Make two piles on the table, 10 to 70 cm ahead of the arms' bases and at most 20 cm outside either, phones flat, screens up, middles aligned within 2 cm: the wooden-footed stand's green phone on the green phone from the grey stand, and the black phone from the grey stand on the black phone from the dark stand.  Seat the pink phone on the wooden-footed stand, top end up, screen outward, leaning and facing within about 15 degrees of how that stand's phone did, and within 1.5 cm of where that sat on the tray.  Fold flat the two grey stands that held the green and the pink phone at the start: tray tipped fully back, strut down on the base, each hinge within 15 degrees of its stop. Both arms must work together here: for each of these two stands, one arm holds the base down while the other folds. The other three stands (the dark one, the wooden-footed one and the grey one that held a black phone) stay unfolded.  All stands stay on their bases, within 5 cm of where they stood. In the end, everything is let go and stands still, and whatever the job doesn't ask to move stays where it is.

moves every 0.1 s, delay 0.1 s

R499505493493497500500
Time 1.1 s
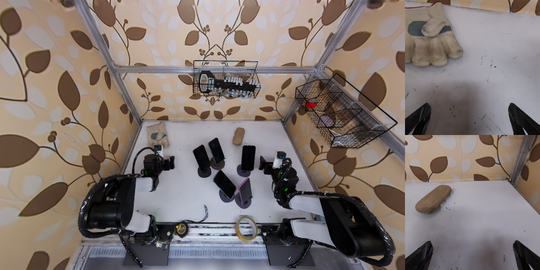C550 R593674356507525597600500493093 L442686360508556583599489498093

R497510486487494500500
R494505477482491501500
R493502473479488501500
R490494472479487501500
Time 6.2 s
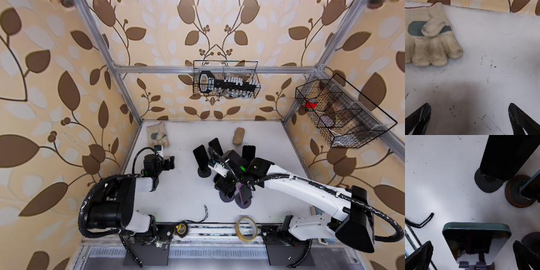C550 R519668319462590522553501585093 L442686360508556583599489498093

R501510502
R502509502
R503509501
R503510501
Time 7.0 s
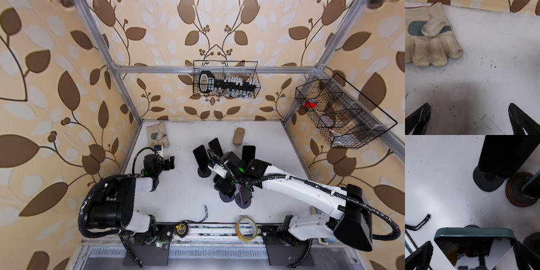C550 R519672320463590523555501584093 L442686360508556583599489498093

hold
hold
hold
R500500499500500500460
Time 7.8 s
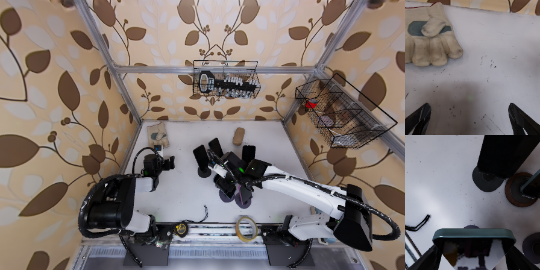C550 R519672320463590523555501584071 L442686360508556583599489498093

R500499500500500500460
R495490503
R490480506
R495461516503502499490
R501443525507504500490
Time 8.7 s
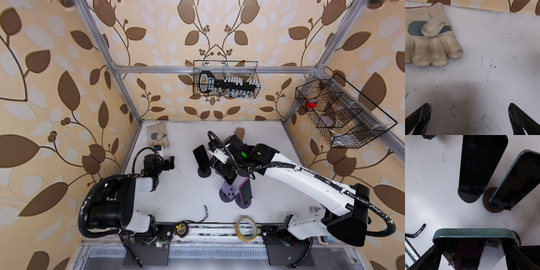C550 R521652332466588535561492579071 L442686360508556583599489498093

R552462550509507488490
R552463549508506489490
R556468547505505490490
R559472544503504490490
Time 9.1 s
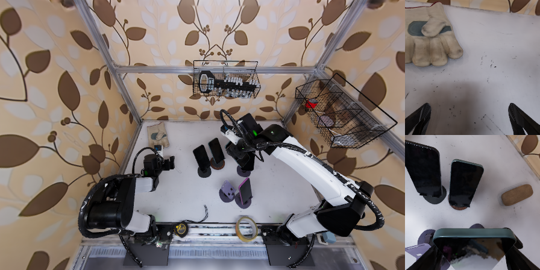C550 R536641350479587545568480570071 L442686360508556583599489498093

R565482539499502489490
R567490534495500489490
R569502528491498488490
R569511524488496488490
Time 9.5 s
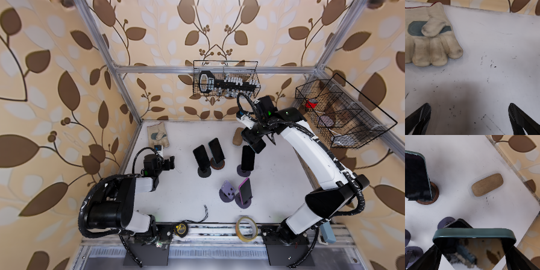C550 R558636365492589546572473564071 L442686360508556583599489498093

R567523517484494488490
R564531513483492488490
R559541508481491489490
R554547504481490489490
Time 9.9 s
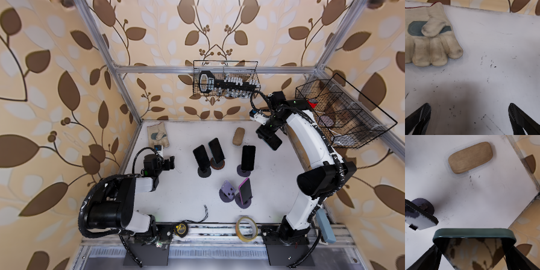C550 R581646372504595531569475568071 L442686360508556583599489498093

R548552501481489489490
R544557499481489489490
R537565494480489489490
R532570493480490490490
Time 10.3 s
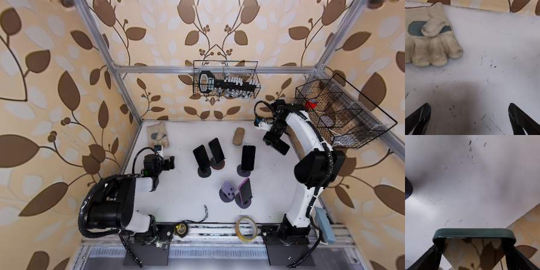C550 R594661373511598514563483576071 L442686360508556583599489498093

R524565492482491492490
R519557493485493493490
R515545494489494494490
R512538492490495495490
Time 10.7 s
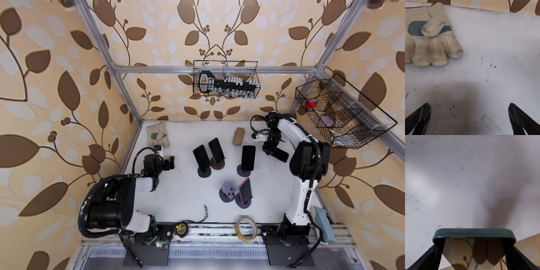C550 R601686370518598494555495583071 L442686360508556583599489498093

R510531493492496496490
R509527493493497497490
R507522493494498498490
R506519493494498498490
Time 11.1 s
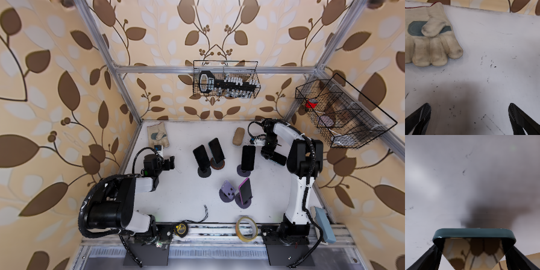C550 R603696370521597490553497585071 L442686360508556583599489498093

R506515493495498499490
R506514492495498499490
R506511489494499499490
R505510489494499499490
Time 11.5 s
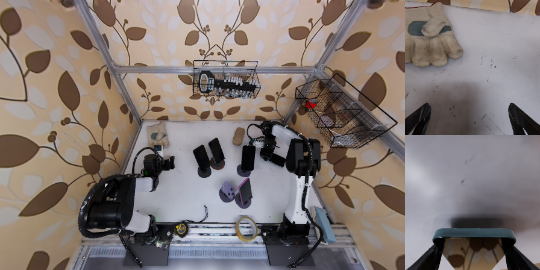C550 R603701370522597489552498585071 L442686360508556583599489498093

R506507489494499499490
R506505489494499499490
R505503490494499499490
R505503490494499499490
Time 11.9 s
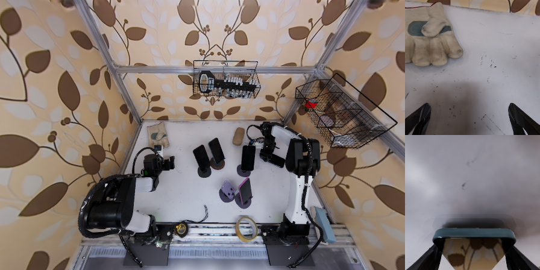C550 R603702370522597489552498585071 L442686360508556583599489498093

R505503490494499499490
R505503490494499499490
R504502491495499500490
R504502491495500500490
R504502493496500500490
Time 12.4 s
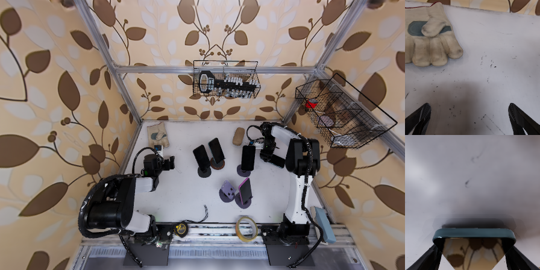C550 R603702369523597487551499586071 L442686360508556583599489498093

R502502495
R501501498
hold
R500501500500500500523
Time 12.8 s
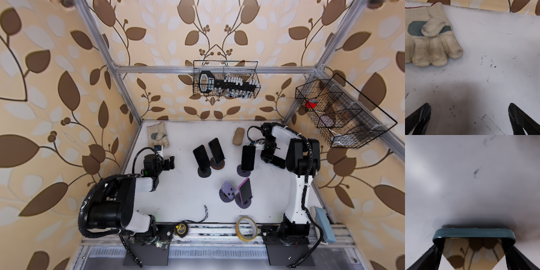C550 R604703367523596484551502586071 L442686360508556583599489498093

R500501501500500500523
R500501501500500500520
R499501501
R498501502
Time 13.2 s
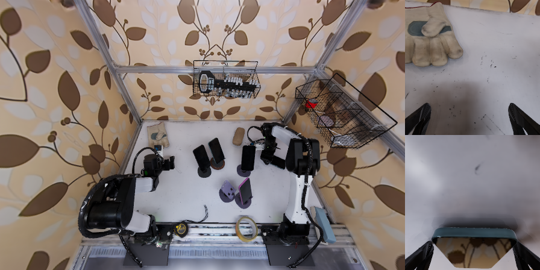C550 R605703366524596484551502586092 L442686360508556583599489498093

R498501502
R496488501
R495475499499499502500
R490453504504497506500
R486434509509494510500
R480420514517492514500
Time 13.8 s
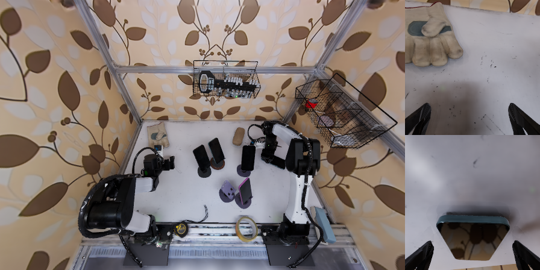C550 R604698367522596483550504587092 L442686360508556583599489498093

R476405518523491516500
R469398521529491519500
R463399522531491521500
R454407518532492524500
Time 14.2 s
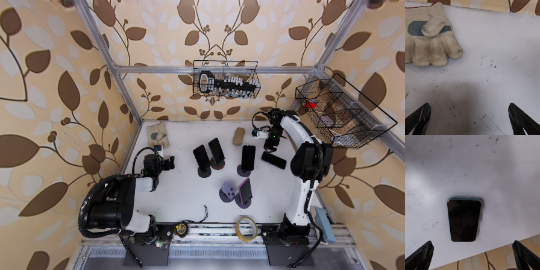C550 R598675374509599504544492590092 L442686360508556583599489498093

R446412517532492526500
R436418513532494528500
R426421512532495529500
R418434504528498530500
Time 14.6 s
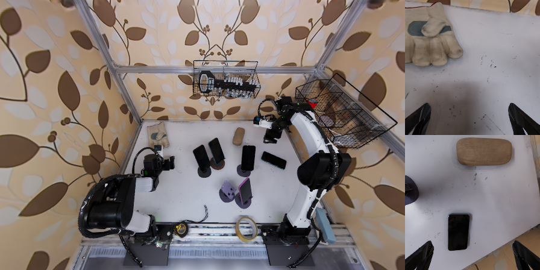C550 R585655379488595528542479588092 L442686360508556583599489498093

R416446497523501531500
R416463491517506530500
R417470490513511530500
R419480486508515529500
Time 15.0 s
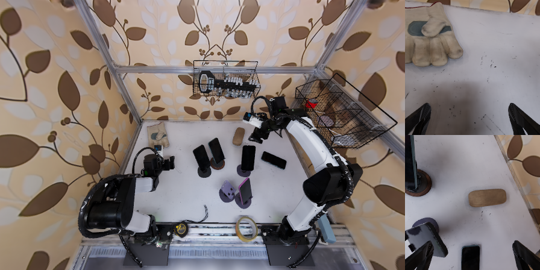C550 R561648375467586540548478585092 L442686360508556583599489498093

R422484485505518529500
R431490483502520525500
R438493484501521522500
R449492488501521519500
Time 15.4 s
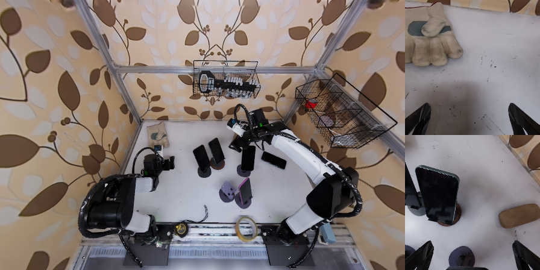C550 R537654366458581540561493579092 L442686360508556583599489498093

R457491491501519516500
R467487498502515514500
R472489502503511511500
R481489505504508509500
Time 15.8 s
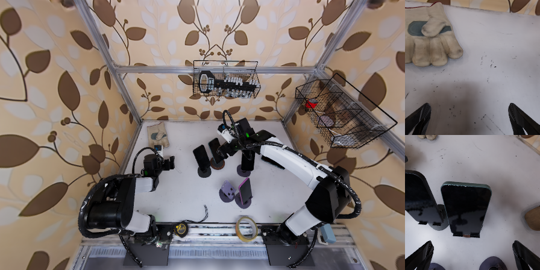C550 R524659360457581541572503570092 L442686360508556583599489498093

R487490505504505507500
R491487505505504506500
R491485505506502506500
R491485505506501506500
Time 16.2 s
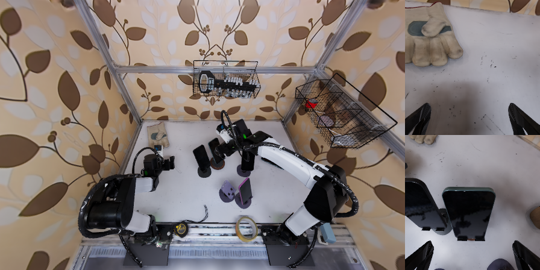C550 R523660360458581541575505566092 L442686360508556583599489498093

R491485504506501506500
R492486503506500505500
R494487502505500504500
R497487502504500503500
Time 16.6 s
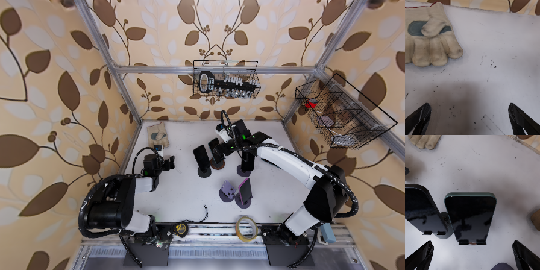C550 R521659361456579543575506566092 L442686360508556583599489498093

R499488501503500502500
R501490500
R501494500
R501497500
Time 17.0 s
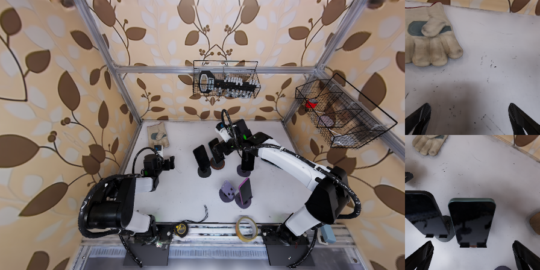C550 R520656361454576546575506566092 L442686360508556583599489498093

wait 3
R495509505
R491517509499501500500
R489521511
R487526512
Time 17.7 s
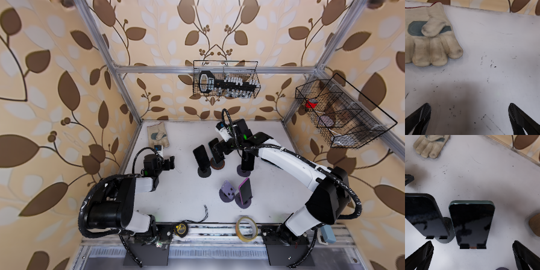C550 R519656362454575547575505566092 L442686360508556583599489498093

R487527511
R489523511
R490520510
R492515508
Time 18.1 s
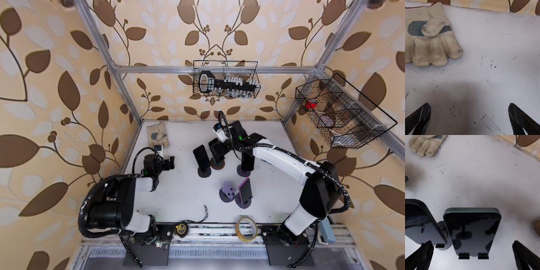C550 R517662365454576546575506565092 L442686360508556583599489498093

R492514507
R492514507
R492515507
R491516508
